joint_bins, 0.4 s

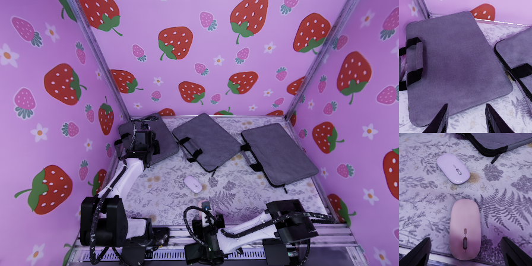R joints 101 109 67 -49 50 91, 68 37 75, 75 12 -65, 17 -98 2, 84. L joints -3 76 52 -17 -10 -8, 385 313 176, 74 13 -66, 17 -99 -1, 44. Camera -123 63 879, 64 0 -77, -1 -100 -1

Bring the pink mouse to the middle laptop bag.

123 136 122 146 126 123 232 128 128 128 128 127 128 122
